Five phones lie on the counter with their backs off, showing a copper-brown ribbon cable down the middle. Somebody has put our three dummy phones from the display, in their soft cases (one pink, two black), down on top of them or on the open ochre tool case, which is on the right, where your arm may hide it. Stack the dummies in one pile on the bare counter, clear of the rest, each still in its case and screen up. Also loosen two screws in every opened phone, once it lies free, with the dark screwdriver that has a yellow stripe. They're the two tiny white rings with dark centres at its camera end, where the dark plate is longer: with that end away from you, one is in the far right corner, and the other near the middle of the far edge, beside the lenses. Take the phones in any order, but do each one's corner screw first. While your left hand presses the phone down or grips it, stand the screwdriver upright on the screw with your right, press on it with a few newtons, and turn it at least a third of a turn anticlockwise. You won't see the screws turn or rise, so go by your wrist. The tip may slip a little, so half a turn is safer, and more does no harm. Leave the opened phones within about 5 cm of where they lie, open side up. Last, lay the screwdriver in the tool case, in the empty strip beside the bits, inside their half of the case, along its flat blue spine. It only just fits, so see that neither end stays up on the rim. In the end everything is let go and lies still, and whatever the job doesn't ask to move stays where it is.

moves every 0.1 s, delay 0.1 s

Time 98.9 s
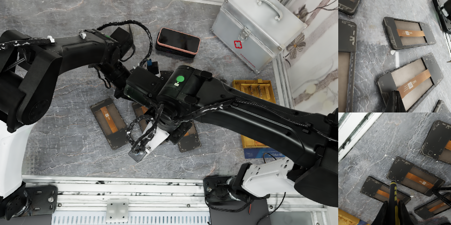C568 R524654288503600500423503564014 L511677318566565463496453412000

R516491492500527502490 L497499500500500506500
R512491494501539502490 L500484502500500506500
R506492497501547502490 L502470503500500506500
R504494497501540501490 L504467504501500504500
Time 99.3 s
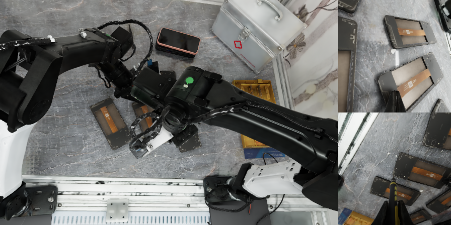C568 R528653287504600500440503580014 L510677318564567462497453412000

R504494497501551501490 L505462501
R504494497501563502490 L505460498
R503494497501576502490 L511457497
R503494497502582502490 L518453498501500497500
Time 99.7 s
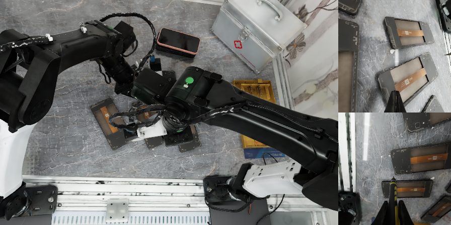C568 R528653287505600499485502599014 L510673319561569461499452412000

R503494497502585502490 L525455498502500496500
R503494497502587502490 L529459497502499496500
R502494496502588502490 L531466496501499497500
R502494496502588502490 L532471496501499497500
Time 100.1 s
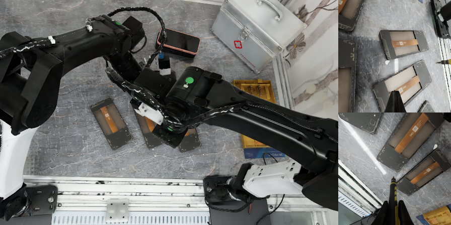C568 R528653287505600499560498580014 L516668318560570461498452412000

R501494496502588503490 L532475498501498497500
R501494496502588503490 L531482498500498497500
R506494494502572504490 L532486500500498497500
R511494493502556505490 L533486501501498497500
